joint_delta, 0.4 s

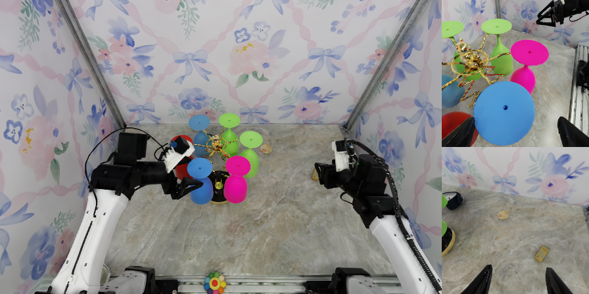R joints -1 57 48 -19 -12 -6, 339 -280 247, 85 18 -49, 20 -98 0, 60. L joints -6 67 75 -56 48 37, 260 150 324, 35 -79 -50, -90 -43 5, 92. Camera -110 62 902, 62 1 -78, 1 -100 -1

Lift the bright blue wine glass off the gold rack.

L442511461614426428501
